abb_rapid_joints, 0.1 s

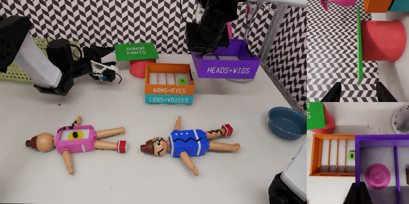R joints 22 94 86 -52 11 19, 393 -181 192, 51 0 -86, -1 -100 -1, 6. L joints -12 136 72 63 38 90, 544 87 94, 64 -76 -2, -2 0 -100, 50. Camera -157 -24 480, 76 -5 -65, -4 -100 3
T_ROB_R: MoveAbsJ [21.6,93.8,86.4,-52.1,10.5,19.2], vmax, fine, tool0;
T_ROB_R: g_MoveTo 6.0;
T_ROB_L: MoveAbsJ [-11.6,135.6,71.7,63.3,38.2,90.3], vmax, fine, tool0;
T_ROB_L: g_MoveTo 49.6;

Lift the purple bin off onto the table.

T_ROB_R: MoveAbsJ [15.5,90.2,73.0,-39.3,7.4,12.7], vmax, fine, tool0;
T_ROB_R: g_MoveTo 0.0;
